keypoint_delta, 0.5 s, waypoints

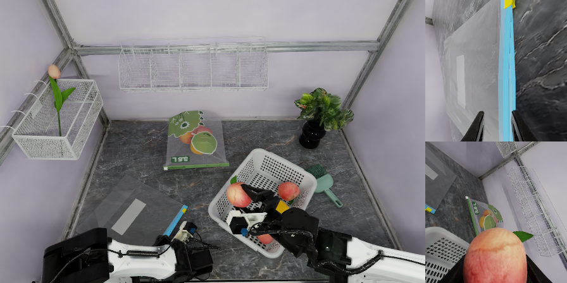R 78 613 315, -65 18 74, 29 -84 46, 60. L -168 836 267, -39 64 66, 60 72 -34, 28. Camera 872, 0 77 64, 100 0 0

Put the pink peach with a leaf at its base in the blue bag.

R500500500503489505496510494 L502501504510504501503499504
